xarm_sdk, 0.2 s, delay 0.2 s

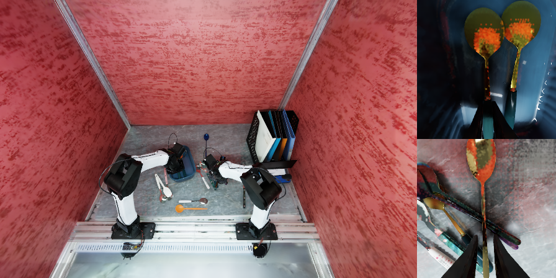R 289 -128 21, 29 -8 -95, -26 -96 0, 25. L 336 131 18, 19 -4 -98, 33 -94 11, 13. Camera -131 -58 901, 64 -1 -77, 0 -100 1
right.set_servo_cartesian([288.8, -128.3, 21.2, -179.8, -17.7, -15.4])
right.set_gripper_position(233)
left.set_servo_cartesian([335.5, 130.6, 18.3, 173.8, -9.6, 20.6])
left.set_gripper_position(125)

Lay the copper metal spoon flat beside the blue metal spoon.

right.set_servo_cartesian([288.8, -128.3, 23.9, -179.8, -17.7, -15.4])
right.set_gripper_position(0)
left.set_servo_cartesian([336.7, 130.9, 20.3, 173.9, -9.6, 20.7])
left.set_gripper_position(233)
